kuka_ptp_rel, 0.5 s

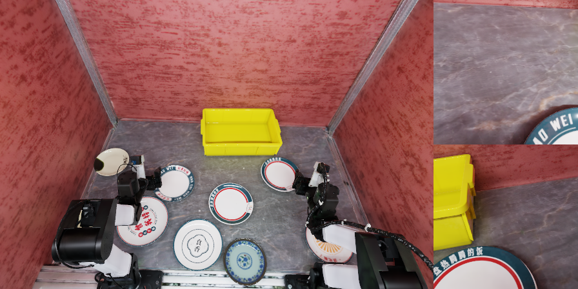R joints 0 77 15 48 4 8, 363 -315 138, 97 -7 -24, -9 -99 -9, 68. L joints 5 89 19 49 6 -4, 381 313 93, 93 -5 -36, -1 -99 10, 91. Camera -114 56 883, 63 -2 -78, 2 -100 4

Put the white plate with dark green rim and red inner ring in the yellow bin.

R: PTP_REL {A1 8.23, A2 -11.80, A3 9.13, A4 -34.05, A5 -13.17, A6 14.34}
R: GRIP(28.1)
